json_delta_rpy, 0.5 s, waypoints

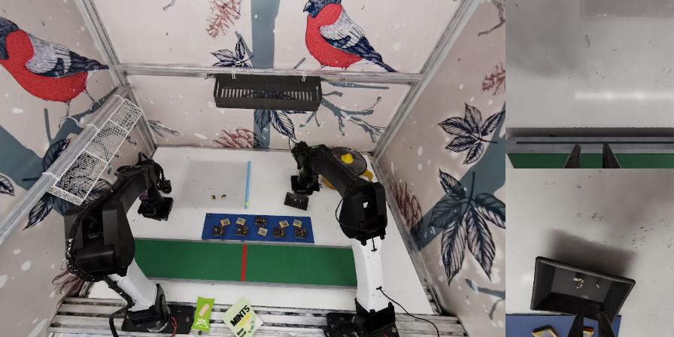R 430 -156 65, 3 1 -100, 1 -100 -1, 10. L 297 364 78, -1 0 -100, 0 -100 0, 19. Camera -82 29 809, 66 2 -75, 4 -100 1

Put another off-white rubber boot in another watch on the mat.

{"right": {"position": {"x": 0.3, "y": -5.1, "z": -20.2}, "rotation": {"roll": -0.6, "pitch": 1.6, "yaw": -1.1}}, "left": {"position": {"x": -0.4, "y": 0.4, "z": 0.1}, "rotation": {"roll": 0.2, "pitch": 0.0, "yaw": -0.8}}}
